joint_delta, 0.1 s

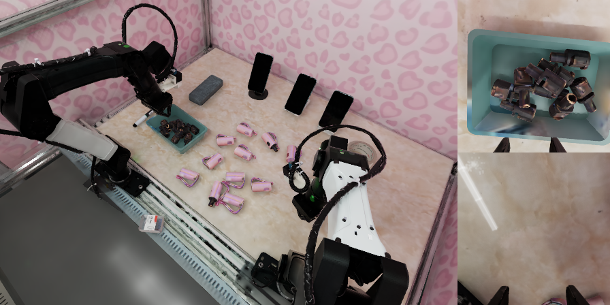R joints 14 67 47 -69 0 -50, 173 -265 89, 3 1 -100, 90 -44 2, 42. L joints -6 66 53 -63 0 -1, 225 282 125, 24 -3 -97, -9 -100 1, 29. Camera -169 -224 733, 49 31 -81, 53 -84 0

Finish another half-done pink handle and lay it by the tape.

R573517504500503449499 L500500500500500500499
